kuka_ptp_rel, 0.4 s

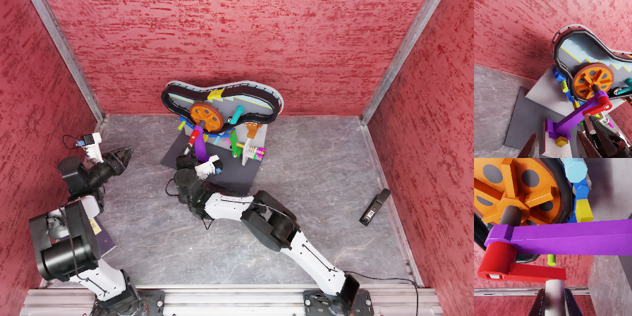R joints 57 147 106 41 52 91, 461 162 153, 100 9 0, 0 1 -100, 16. L joints 26 94 41 44 56 -33, 419 346 202, 84 -54 -9, -36 -67 65, 35. Camera -132 21 962, 57 -3 -82, -1 -100 3

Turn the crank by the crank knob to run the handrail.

R: PTP_REL {A1 -0.46, A2 0.76, A3 3.56, A4 -2.40, A5 0.31, A6 -0.05}
R: GRIP(11.7)
L: GRIP(34.3)
